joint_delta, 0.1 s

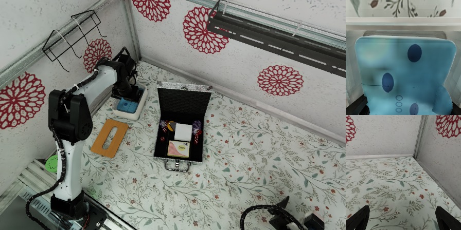R joints 3 91 13 61 22 2, 358 -346 116, 92 -32 -22, -31 -95 7, 93. L joints 15 138 117 -62 -1 -2, 479 422 39, 12 4 -99, 25 -97 -1, 85. Camera 154 -3 764, 42 24 -87, 49 -87 -1

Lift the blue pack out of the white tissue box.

L500508493500501497490
